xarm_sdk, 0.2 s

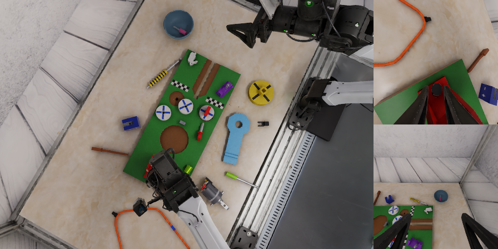R 360 -308 316, 91 -1 -42, -1 -100 0, 93. L 376 209 69, 45 33 -83, 86 -41 30, 27. Camera 318 72 845, 6 -12 -99, -89 -46 0
right.set_servo_cartesian([359.9, -308.1, 315.6, 179.3, -65.3, 0.1])
right.set_gripper_position(850)
left.set_servo_cartesian([376.2, 209.4, 69.2, 160.2, -28.0, 74.3])
left.set_gripper_position(245)

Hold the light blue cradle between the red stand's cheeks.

right.set_servo_cartesian([360.0, -308.2, 315.8, 179.5, -65.4, -0.1])
left.set_servo_cartesian([368.3, 205.9, 81.4, 161.9, -28.4, 72.7])
left.set_gripper_position(248)
